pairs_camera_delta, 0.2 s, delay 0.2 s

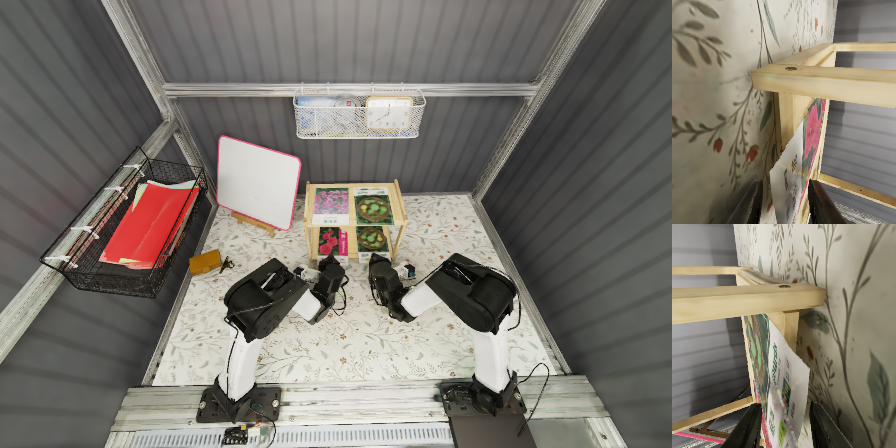R 136 131 882, -10 -44 89, 5 89 45, 32. L -18 136 882, 7 -44 90, 4 -90 -44, 32. Camera 795, -1 -63 -78

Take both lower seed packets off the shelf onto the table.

L: position x=+0 y=-3 z=-3 rotation rx=+0.7 ry=+0.1 rz=-0.4 grip=+1
